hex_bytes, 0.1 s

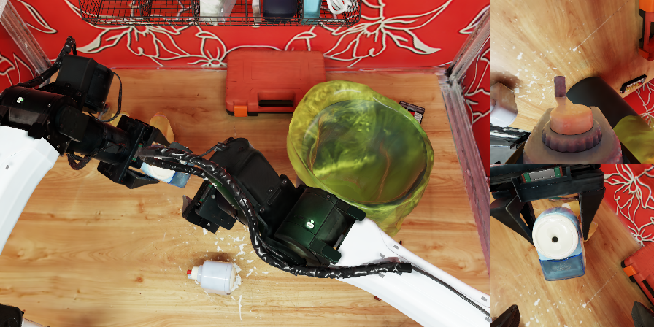R -77 543 264, -57 58 58, 51 -31 80, 86. L -164 591 315, 52 84 14, 43 -40 81, 58. Camera 838, -2 89 47, 100 2 0

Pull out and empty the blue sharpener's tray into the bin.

7EA7DF8658017DD7B911E800800800800800800D0C
